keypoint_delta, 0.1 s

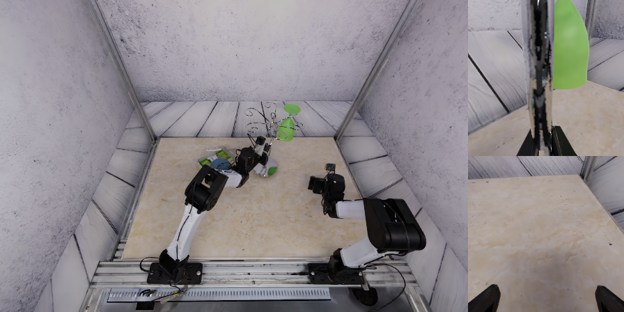R 429 795 529, 22 48 85, 97 -6 -22, 86. L 168 710 670, 66 -1 75, 75 0 -66, 10. Camera 882, 0 76 65, 100 0 0

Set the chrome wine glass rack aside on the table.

R500500500 L500467500491501506507501492
